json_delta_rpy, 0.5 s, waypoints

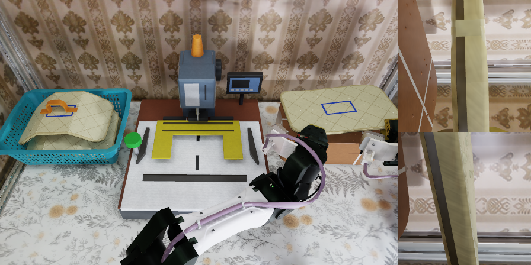R 492 -439 183, 99 6 -8, 8 -1 100, 8. L 478 -263 172, 90 -44 -6, 4 -4 100, 8. Camera 8 -4 704, 66 3 -75, 2 -100 -2

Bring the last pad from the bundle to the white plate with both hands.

{"right": {"position": {"x": 0.8, "y": -2.1, "z": 0.0}, "rotation": {"roll": -0.4, "pitch": 0.0, "yaw": -0.6}, "grip": 0.00}, "left": {"position": {"x": 1.3, "y": 0.4, "z": 5.3}, "rotation": {"roll": -1.3, "pitch": 0.0, "yaw": -0.1}, "grip": 0.00}}
